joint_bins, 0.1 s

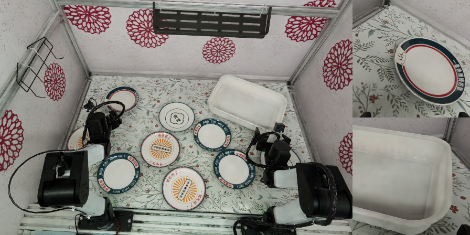R joints -3 90 14 58 8 2, 365 -344 96, 95 -18 -26, -18 -98 2, 94. L joints 7 89 31 33 -6 -25, 407 368 106, 89 20 -41, 36 -86 36, 74. Camera -117 49 900, 56 1 -83, 5 -100 2

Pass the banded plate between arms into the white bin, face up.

128 128 128 128 128 128 255 129 130 134 119 132 115 179
